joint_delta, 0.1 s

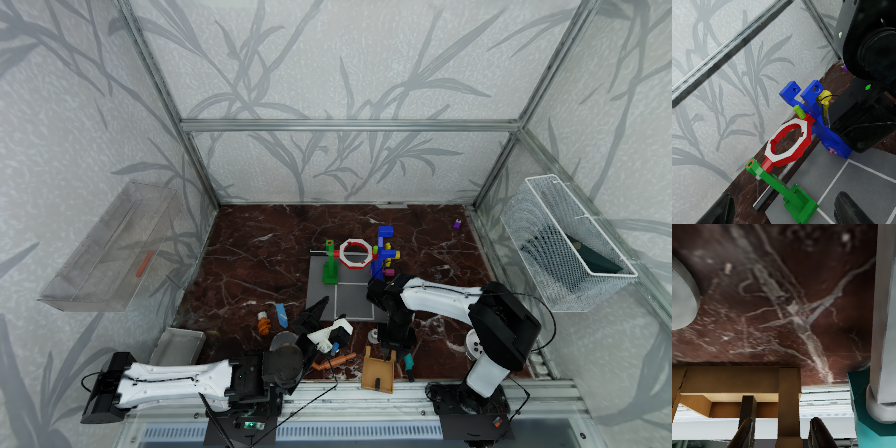R joints 45 99 58 -67 -24 52, 98 -102 47, -51 8 -86, -18 -98 1, 32. L joints -84 41 24 11 -51 33, 152 65 260, 84 -54 -7, -47 -64 -61, 56. Camera -111 61 894, 64 -1 -77, -1 -100 0

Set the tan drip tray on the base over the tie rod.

R500500500500500500496 L500500500500500499501
